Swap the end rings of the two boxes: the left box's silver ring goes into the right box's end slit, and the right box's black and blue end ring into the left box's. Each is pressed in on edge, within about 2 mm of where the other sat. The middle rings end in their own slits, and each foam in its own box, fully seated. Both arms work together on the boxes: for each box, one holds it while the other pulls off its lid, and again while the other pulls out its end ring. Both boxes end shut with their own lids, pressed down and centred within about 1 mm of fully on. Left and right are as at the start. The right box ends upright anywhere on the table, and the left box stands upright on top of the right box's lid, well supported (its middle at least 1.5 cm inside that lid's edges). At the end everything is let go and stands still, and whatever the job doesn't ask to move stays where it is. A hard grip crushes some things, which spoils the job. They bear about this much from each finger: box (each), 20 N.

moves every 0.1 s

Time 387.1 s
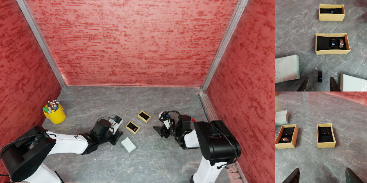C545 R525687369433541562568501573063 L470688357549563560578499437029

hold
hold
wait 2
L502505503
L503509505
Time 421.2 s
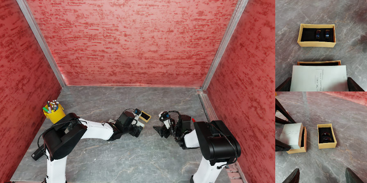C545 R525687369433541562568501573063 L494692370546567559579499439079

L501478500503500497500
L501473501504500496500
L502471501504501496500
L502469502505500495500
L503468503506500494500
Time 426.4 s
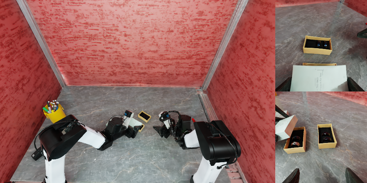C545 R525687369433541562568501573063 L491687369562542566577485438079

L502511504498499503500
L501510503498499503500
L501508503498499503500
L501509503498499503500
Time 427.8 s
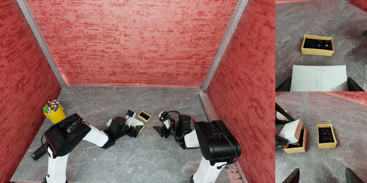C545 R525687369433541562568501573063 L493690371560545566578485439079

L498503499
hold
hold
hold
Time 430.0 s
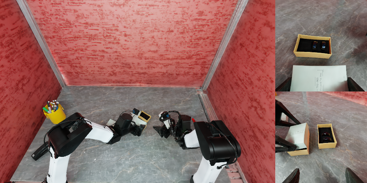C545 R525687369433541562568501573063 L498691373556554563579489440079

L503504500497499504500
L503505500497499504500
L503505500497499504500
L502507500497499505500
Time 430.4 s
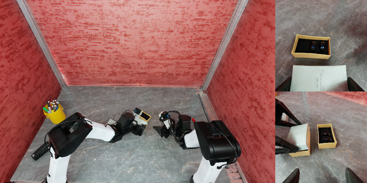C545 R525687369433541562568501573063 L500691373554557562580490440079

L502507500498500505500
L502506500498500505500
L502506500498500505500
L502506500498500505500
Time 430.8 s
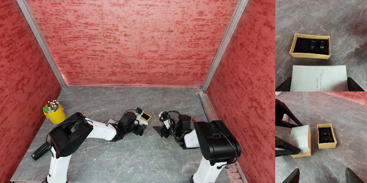C545 R525687369433541562568501573063 L501692373551560561580492441079

L502505500498500506500
L501506500498500506500
L501505500498500507500
L500506499498500507500
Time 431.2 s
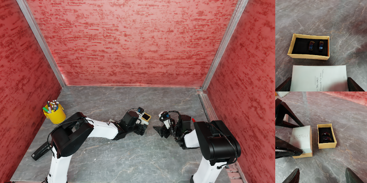C545 R525687369433541562568501573063 L502692374548563561581494441079

L500506499498500508500
L499506499498500507500
L499506500498500507500
L499506499498501506500
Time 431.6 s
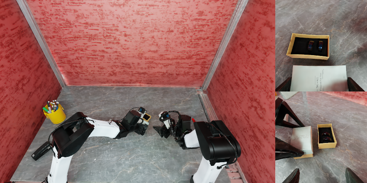C545 R525687369433541562568501573063 L502692374545566560581497442079

L499506499499501505500
L498505499499501504500
L498505499
L499504500
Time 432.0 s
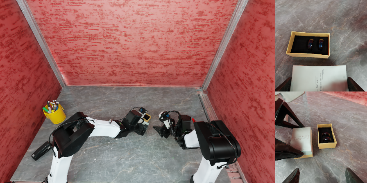C545 R525687369433541562568501573063 L502693373544568559581499441079

L500503500
hold
hold
hold
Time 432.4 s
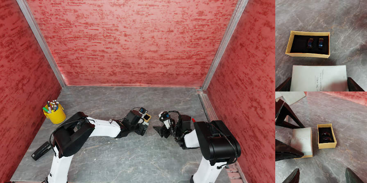C545 R525687369433541562568501573063 L502694373543569559581500441079

hold
L497500496
L494500492
L490500487
L487500482
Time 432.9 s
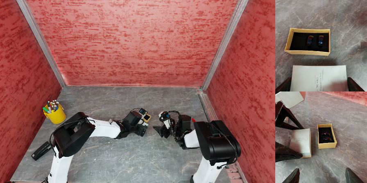C545 R525687369433541562568501573063 L501695372542569559581501441079

L487499482
L489499484
L491503488
L491508490
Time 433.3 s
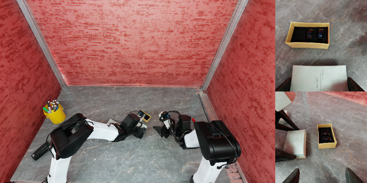C545 R525687369433541562568501573063 L499695370543568560581501441079

L491510490
L491513489
L490514489497499501500
L490515489497499501500
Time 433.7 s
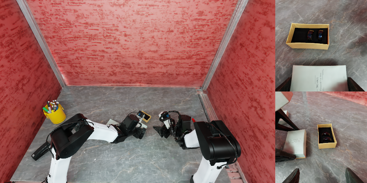C545 R525687369433541562568501573063 L499695370544565562581501441079

L490515489496500502500
L490515489495500502500
L491511490495500503500
L492507491495500502500
L493504491495500502500
L493501492495500503500
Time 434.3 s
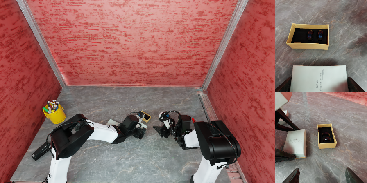C545 R525687369433541562568501573063 L499695370544565562581501441079

L493500492495500503500
L494499492495500502500
L494500492496500501516
L494500492496500501517
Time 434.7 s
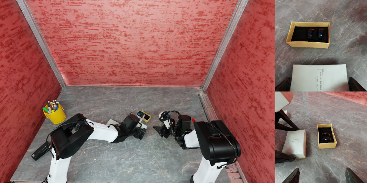C545 R525687369433541562568501573063 L499696369543567560581501441089

L494498493497500501511
L497495495
L498493496
L499492497
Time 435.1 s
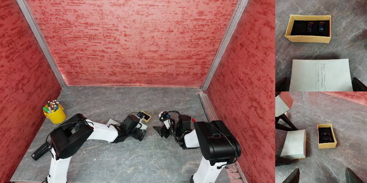C545 R525687369433541562568501573063 L497697368541569559581502441094

L501482499501500495500
L502476500503500494500
L504458502506500492500
L505444504509500490500
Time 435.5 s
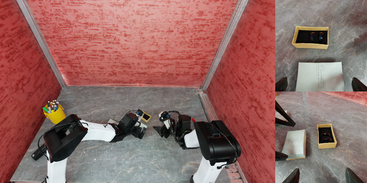C545 R525687369433541562568501573063 L498688368545565562581500441094

L490452505507499492500
L474467505503497495500
L464487504500496499500
L456501506497495503500
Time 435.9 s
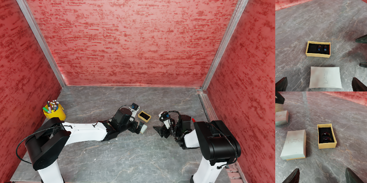C545 R525687369433541562568501573063 L490675370546558567583497445094

L454507506496496504500
L454507504496497504500
L468505502497499503500
L469505502497499503500
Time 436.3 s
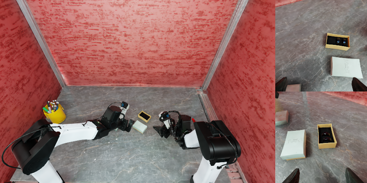C545 R525687369433541562568501573063 L478676372542561567586497449094

L466505502497499504500
L458506501496498505500
L465505502497498504500
L467508502497499504500
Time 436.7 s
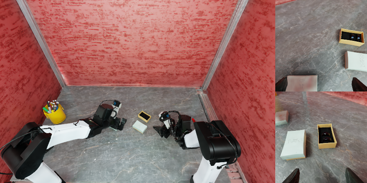C545 R525687369433541562568501573063 L467675373537564567588498453094

L468513501497500504500
L465516500496500504500
L473512501497500503500
L485514500
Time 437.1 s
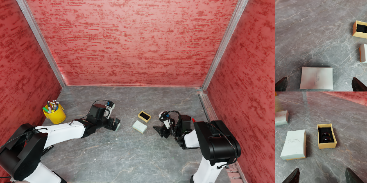C545 R525687369433541562568501573063 L456679374533568566590499456094

L493517499
L493520500500502501500
L495516503
L498514506
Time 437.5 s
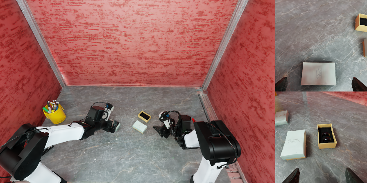C545 R525687369433541562568501573063 L455683372533568565589499455094

L499515505
L499518504
L499517504
L499516504
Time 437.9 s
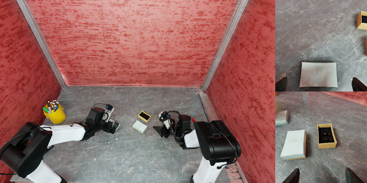C545 R525687369433541562568501573063 L455685372533568565589499455094

L499515504
L499513504
L499513504
L499512504
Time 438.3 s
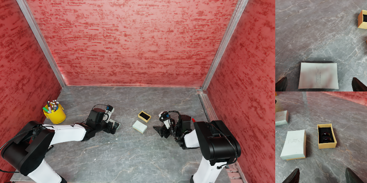C545 R525687369433541562568501573063 L455687373534568565589499455094

L498511503
L498511502
L498510502
L498510503
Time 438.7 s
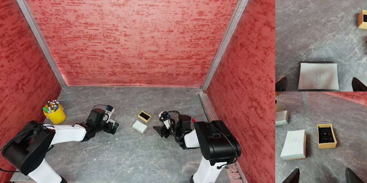C545 R525687369433541562568501573063 L455687373534568566589499455094

L498510503
L498509502
L500505501
L501501500
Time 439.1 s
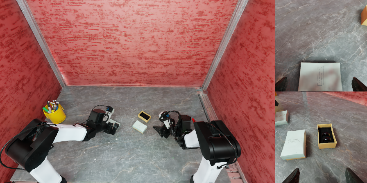C545 R525687369433541562568501573063 L454690373533568565589500455094

hold
hold
hold
hold
L501507502
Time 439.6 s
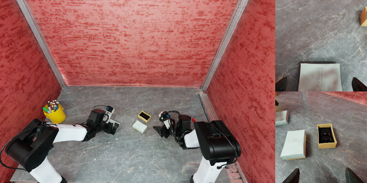C545 R525687369433541562568501573063 L455690373534568565589500454094

L503512505
L503512505
L503510505
L503504506
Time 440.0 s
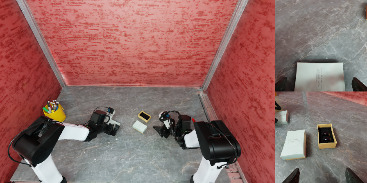C545 R525687369433541562568501573063 L455695374533569564589500454094

L503504506
L503504504
L502505503
L501506502
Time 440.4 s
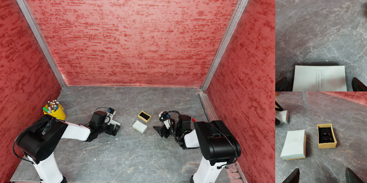C545 R525687369433541562568501573063 L455697375534569565589500454094

L501505501
L501504501
L501502501
L501501502
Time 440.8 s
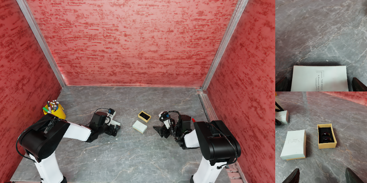C545 R525687369433541562568501573063 L456698375534568565589500454094

hold
hold
hold
hold
L500500500500499500495
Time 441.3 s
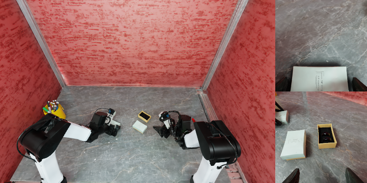C545 R525687369433541562568501573063 L456698375534568565589500454094

L500500500500499500495
L500500500500499500494
L500500500500499500494
L500500500500500500494
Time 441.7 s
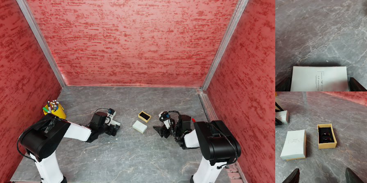C545 R525687369433541562568501573063 L456698375534568565589500454085

L500500500500500500494
L500500500500500500494
L500500500500500500494
L500500500500500500495
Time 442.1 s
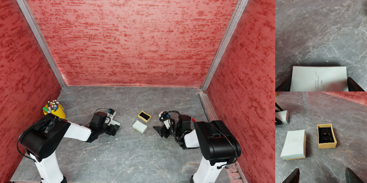C545 R525687369433541562568501573063 L456698375534568565589500454079

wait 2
L500500500500500500507
L501491501502500499500
L502482503504500498500
L504460507510500495500
L506438511515500492500
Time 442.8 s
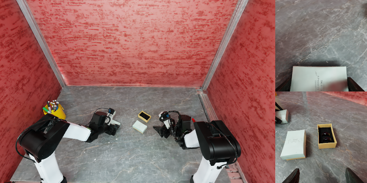C545 R525687369433541562568501573063 L456695376535566567589500454079

L521440513515503490500
L534454513511505490500
L543473512507507490500
L550481513505509490500
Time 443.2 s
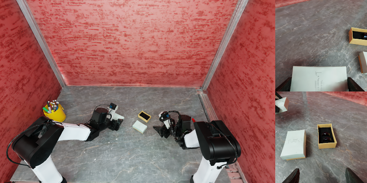C545 R525687369433541562568501573063 L464684378542556571587497450079

L551485514504509490500
L552486514504509489500
L539484511504507491500
L539483510504507491500
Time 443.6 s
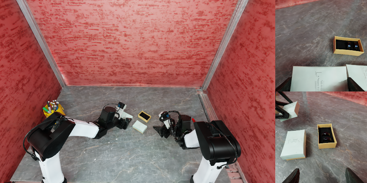C545 R525687369433541562568501573063 L477685381551552568582492444079

L540483511504508490500
L545484512504508490500
L536486508503507492500
L531487506503506493500
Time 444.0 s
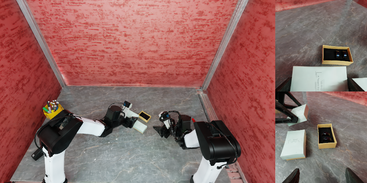C545 R525687369433541562568501573063 L487684383558549565578488439079

L527487507503505493500
L527488508503505493500
L523489506502504494500
L520491505502503495500
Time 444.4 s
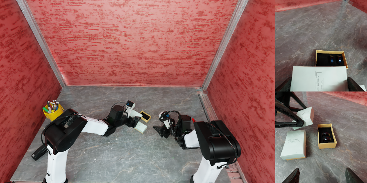C545 R525687369433541562568501573063 L492685384562547563576486436079

L517491505503502496500
L517493505503502496500
L515493504503502497500
L514492505503501497500
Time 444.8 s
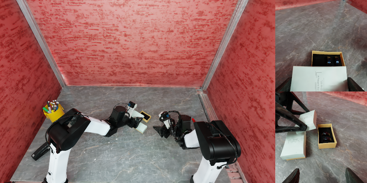C545 R525687369433541562568501573063 L495687384563546562575485435079

L514492506503501497500
L512490507503500497500
L511491506503500497500
L509490506503500497500
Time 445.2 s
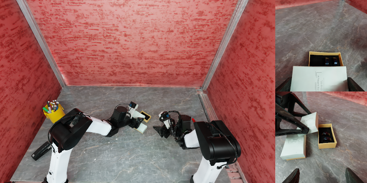C545 R525687369433541562568501573063 L496688384564546562574485435079

L509490506503500497500
L508489506503500497500
L508488505503500497500
L508488505503500497500
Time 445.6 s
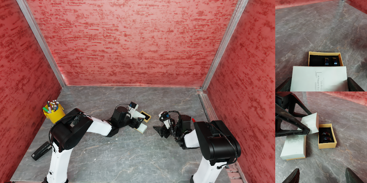C545 R525687369433541562568501573063 L497688384564546562574485435079

L508488505503500498500
L506490505502500498500
L503494503
hold
